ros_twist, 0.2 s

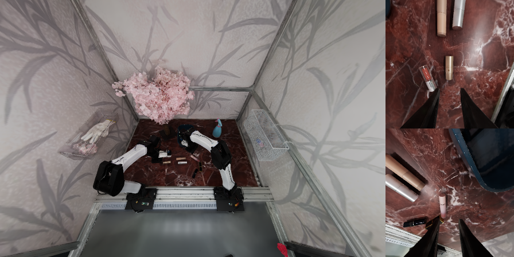R 294 -56 93, 3 -12 -99, 81 -57 10, 36. L 225 195 78, 3 -25 -97, -99 -14 0, 37. Camera -131 -36 899, 64 -2 -77, -1 -100 2

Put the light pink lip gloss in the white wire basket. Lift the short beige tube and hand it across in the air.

right_twist: {linear: {x: -0.013, y: 0.023, z: -0.021}, angular: {x: -0.05, y: 0.02, z: 0.03}}
right_gripper: {position: 0.037}
left_twist: {linear: {x: 0.000, y: 0.000, z: 0.000}, angular: {x: 0.00, y: 0.00, z: 0.00}}
left_gripper: {position: 0.038}
